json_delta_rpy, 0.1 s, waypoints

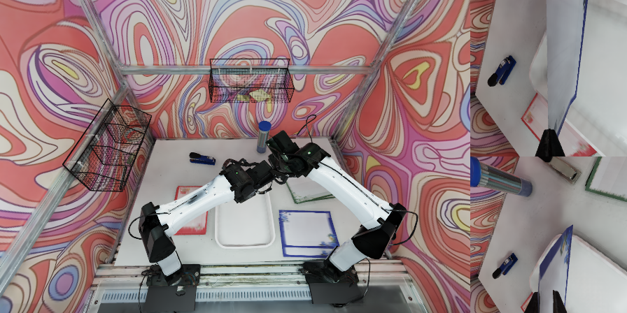R 331 -101 275, 58 4 -81, -70 -48 -53, 13. L 269 48 234, 58 9 -81, -69 -47 -55, 1. Camera -123 64 882, 64 0 -77, -1 -100 0

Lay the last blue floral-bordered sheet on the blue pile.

{"right": {"position": {"x": 5.5, "y": 5.5, "z": -0.7}, "rotation": {"roll": 0.6, "pitch": -0.5, "yaw": 0.9}, "grip": 0.00}, "left": {"position": {"x": 0.2, "y": -0.4, "z": -1.7}, "rotation": {"roll": -0.2, "pitch": 0.6, "yaw": 0.4}, "grip": 0.00}}
